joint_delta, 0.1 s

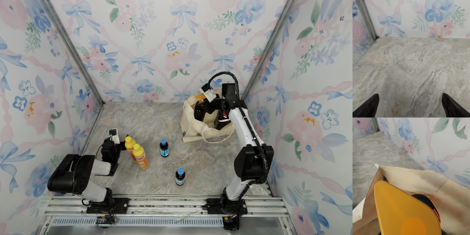R joints 3 99 97 -38 -33 -31, 469 -191 292, 61 58 -55, 73 -68 9, 35. L joints -2 88 13 59 -8 -1, 362 311 93, 95 10 -29, 10 -100 -2, 92. Camera -126 -41 889, 63 0 -78, 0 -100 1

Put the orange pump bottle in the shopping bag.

R502524479505447484465
